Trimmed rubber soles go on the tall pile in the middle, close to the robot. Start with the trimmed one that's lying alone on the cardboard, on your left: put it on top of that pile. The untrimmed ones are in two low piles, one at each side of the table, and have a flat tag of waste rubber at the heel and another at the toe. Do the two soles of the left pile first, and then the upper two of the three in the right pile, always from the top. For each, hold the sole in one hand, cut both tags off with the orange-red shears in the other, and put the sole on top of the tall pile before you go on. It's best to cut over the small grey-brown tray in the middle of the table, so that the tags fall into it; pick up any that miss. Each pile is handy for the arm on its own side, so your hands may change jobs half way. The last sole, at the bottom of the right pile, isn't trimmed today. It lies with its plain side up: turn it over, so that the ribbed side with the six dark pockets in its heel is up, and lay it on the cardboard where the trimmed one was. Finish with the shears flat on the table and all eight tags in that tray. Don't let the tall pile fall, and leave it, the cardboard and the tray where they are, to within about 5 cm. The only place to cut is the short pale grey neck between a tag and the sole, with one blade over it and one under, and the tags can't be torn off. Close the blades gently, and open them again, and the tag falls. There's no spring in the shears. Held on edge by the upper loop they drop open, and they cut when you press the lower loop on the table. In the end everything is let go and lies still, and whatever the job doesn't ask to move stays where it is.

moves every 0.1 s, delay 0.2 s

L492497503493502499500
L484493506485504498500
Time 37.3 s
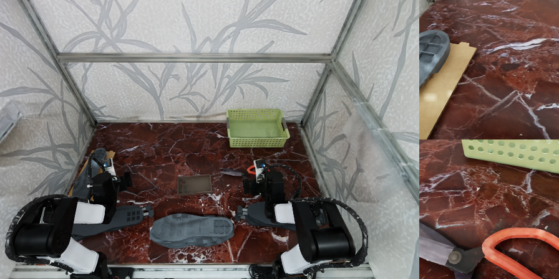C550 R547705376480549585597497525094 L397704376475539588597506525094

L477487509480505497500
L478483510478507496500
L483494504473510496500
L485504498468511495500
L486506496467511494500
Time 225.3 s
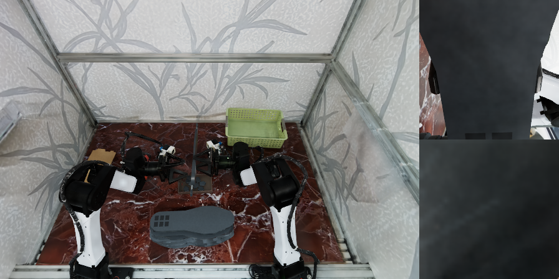C550 R482687378400501499501600498065 L474685369600500503500400502092

R500502501
R500502501
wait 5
L515499500
L530499499
L532498499
L524499500
L512500504499497500500
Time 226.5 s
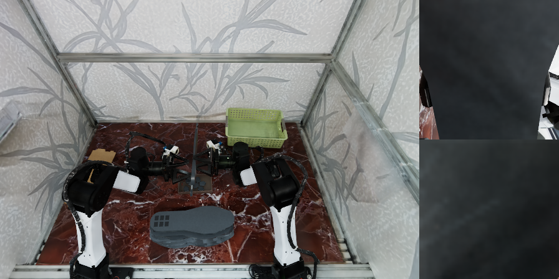C550 R482687378400501499501600498065 L482685368600500501500400501092

L504500506499497500492
L501500505499497500492
L500499503499498500460
L500499502499499500460
L500499501499500500460
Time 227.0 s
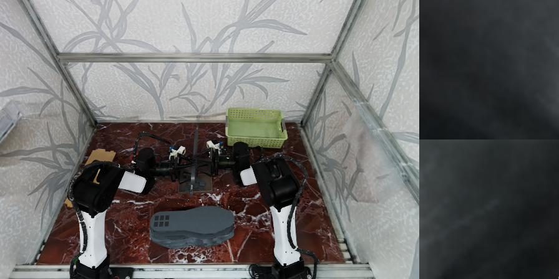C550 R482687378400501499501600498065 L485685369600500503500400501068

L500499501499500500460
L500499501499500500460
L500499501499500500460
R500501499500500500520
R500500499501500500520
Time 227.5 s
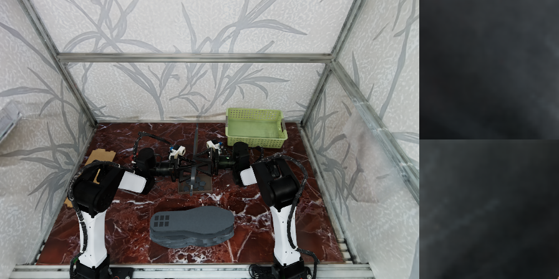C550 R482687378400501499501600498065 L485685369600500503500400501065

R500500499501500500518
L500497500
L500496499504500499490
L500496500504500499490
R513498497 L485497499505497502490
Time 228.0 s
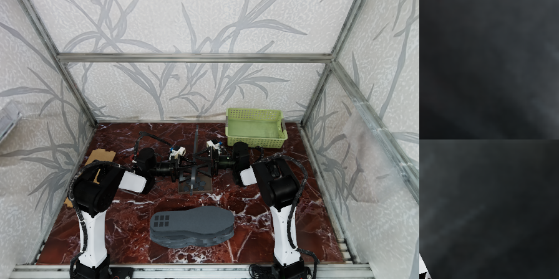C550 R482687378400501499501600499083 L485686369600501504501400505065

R527495494 L470497499506494505490
R535492491 L461498497506493507490
R544484490 L453496497507490510490
R545476488504498501500 L453498496508489512490
R539478486504497501500 L460503492506490512490
R539481484503496500500 L460509491504490514490
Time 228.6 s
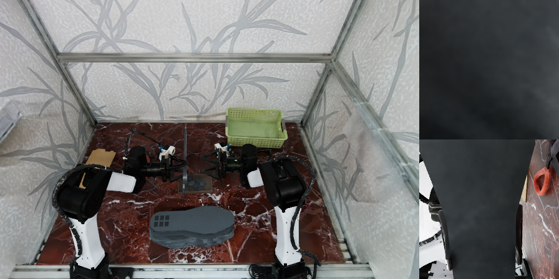C550 R494687377400502502501600495083 L472685370599509515509400499065

R541484483501496500500 L459512490503490516490
R539487484500496500500 L461512490502491515490
R526491487499496500500 L458512489502491517490
R512495488498496500500 L456514487501491518490
R504497489498496500500 L463513487500493516490
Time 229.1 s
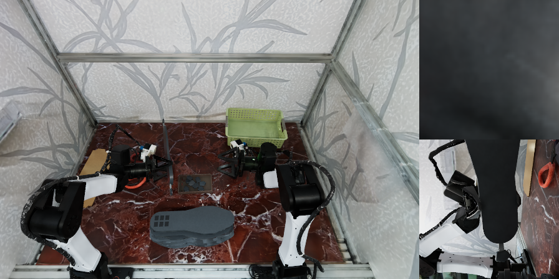C550 R508682375400501503501600500083 L459685371593522529525403495065

R503497491498497500500 L462512487500494518490
R502496493498497500500 L461511487500495519490
R502495493498497500500 L466507489501496516490
R502496494 L462504491502496518490
R501498496 L460504490501497520490
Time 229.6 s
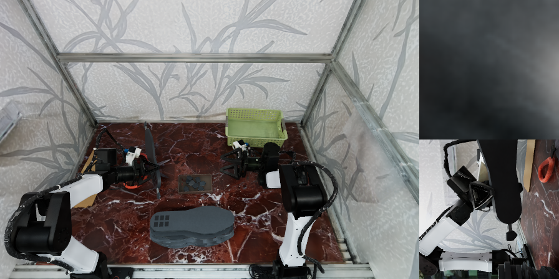C550 R509682373400501500501600499083 L444690369582542539545411499065

R501500498 L466502491500498517490
L463503490499499518490
L461505487498499520490
L467504488498500517490
L464505487497500518490
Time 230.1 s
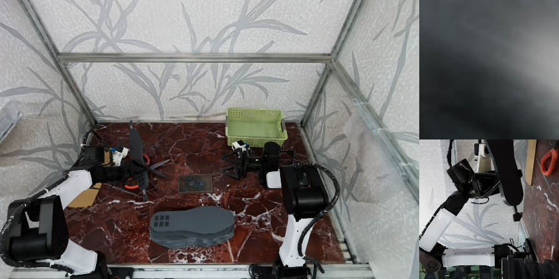C550 R509681372400501498501600498083 L428692369567560544566425502065

L462505487496501519490
L467504488496501516490
L464506488494502517490
L462511486492503518490
L466511486491503516490
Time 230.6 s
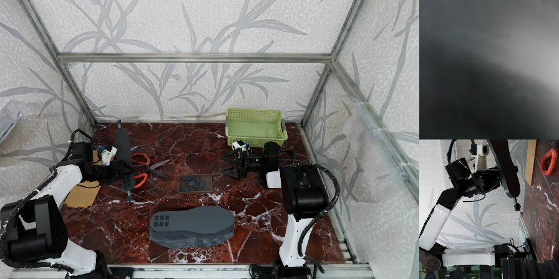C550 R509681372400501498501600498083 L415693368552573544580441504065

L463513485490504517490
L462514484488505517490
L467512485489504514490
L464513484488505515490
L462514482486506515490
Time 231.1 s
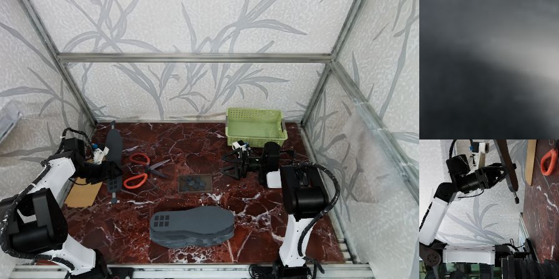C550 R509681372400501498501600498083 L399696368533587536593463505065

L465512484487505513490
L462513483486506513490
L461513480484507513490
L466512481485507511490
L464513480483508511490
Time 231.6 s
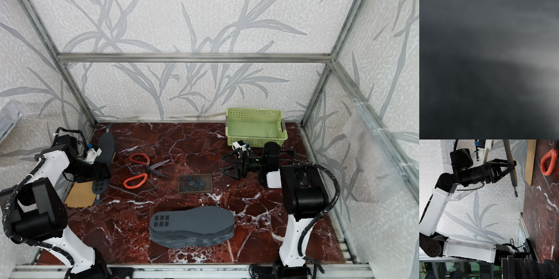C550 R509681372400501498501600498083 L387700367519595526598479503065

L463513478482509512490
L466511480483508510490
L470517482485506507490
L477521485487504504490
L482523488488503503490
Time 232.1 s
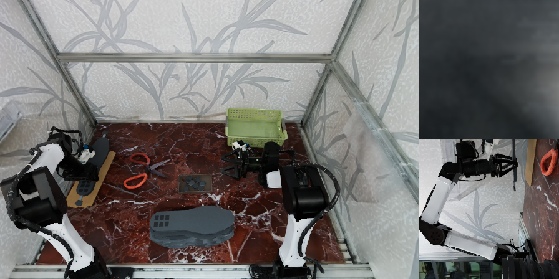C550 R509681372400501498501600498083 L370705366504599511600497495065

L485521489490502502490
L487515491493502501490
L491511491495501500490
L494510491496500500490
L498511490496499499490
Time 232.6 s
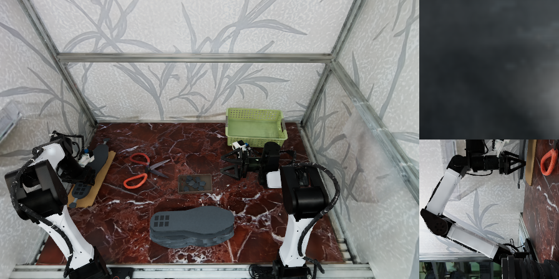C550 R509681372400501498501600498083 L365713366500600504600500490065

L500512489495499498490
L501514487495499498490
L502516485494499497490
L503515484494499497490
L503513483493498497490
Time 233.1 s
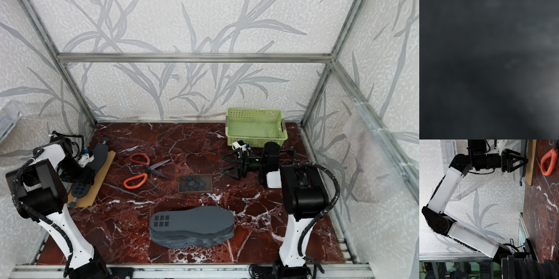C550 R509681372400501498501600498083 L363715368498600506599502490065

L504512482493498497490
L504510481493498497490
L504509481493498497490
L505509481493498496490
L505508481493498496490
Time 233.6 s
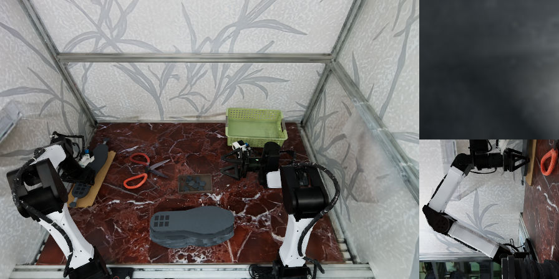C550 R509681372400501498501600498083 L363716369498600506599503490065

L504507483494499497490
L504505487495499497490
L503502492497499498490
L502500496
hold
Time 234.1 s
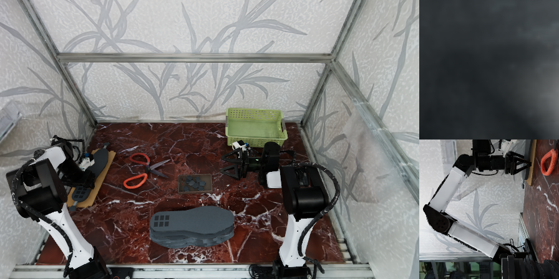C550 R509681372400501498501600498083 L363718365500600501600500491065

hold
hold
L500500500500500500522
L500500500500500500522
L500500500500500500520
hold
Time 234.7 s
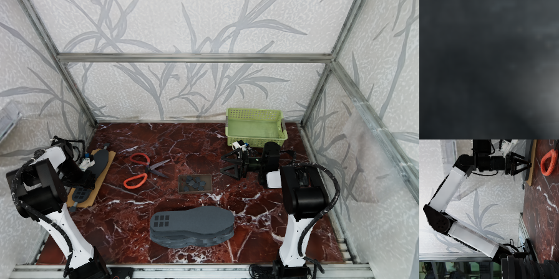C550 R509681372400501498501600498083 L364718364501600500600499491076

hold
hold
L501477500
L501455499
L505434498
L509419498
